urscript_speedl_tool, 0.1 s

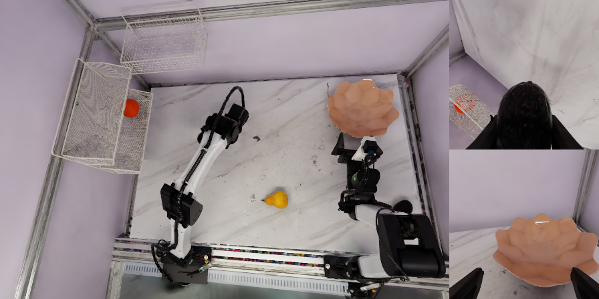R 322 854 273, 16 10 98, 98 6 -16, 93. L -198 830 303, -54 79 28, 35 52 -78, 47. Camera 977, -16 95 28, 99 16 0

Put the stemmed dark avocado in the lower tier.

speedl(in_tool([0.000, 0.000, 0.000, 0.00, 0.00, 0.00]), a=5) # right
rq_move(0) # right
speedl(in_tool([-0.219, -0.115, 0.093, 0.20, -0.67, 0.85]), a=5) # left
rq_move(250) # left
